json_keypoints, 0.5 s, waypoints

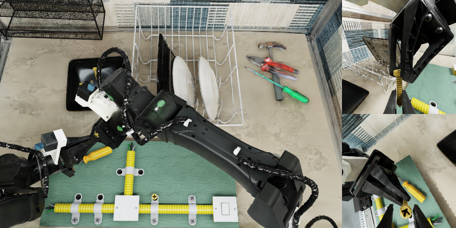R 273 148 211, 3 69 -72, 82 -43 -38, 29. L 265 172 178, 48 -88 3, -88 -48 1, 7. Camera 14 -6 881, 42 -3 -91, -3 -100 2
{"right": {"points": [269.5, 64.7, 297.6, 253.5, 158.4, 220.4, 293.3, 137.5, 202.1]}, "left": {"points": [207.1, 276.8, 174.8, 253.2, 165.2, 178.0, 276.7, 178.2, 177.7]}}

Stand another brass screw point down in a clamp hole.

{"right": {"points": [269.5, 65.5, 297.0, 266.9, 152.7, 213.9, 283.3, 143.9, 206.6]}, "left": {"points": [206.7, 277.2, 174.1, 256.4, 167.6, 177.8, 273.8, 177.3, 177.7]}}
